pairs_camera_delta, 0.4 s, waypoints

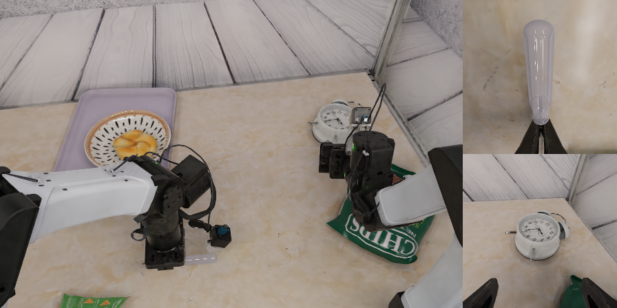R 256 -19 834, 10 -46 88, 99 1 -11, 88. L -118 203 731, -2 67 74, 11 74 -66, 4. Camera 718, 0 -66 -75

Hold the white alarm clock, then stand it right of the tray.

R: position x=+0 y=+0 z=+0 | L: position x=-2 y=-13 z=+5 rotation rx=+0.1 ry=+15.3 rz=+16.0 grip=-4
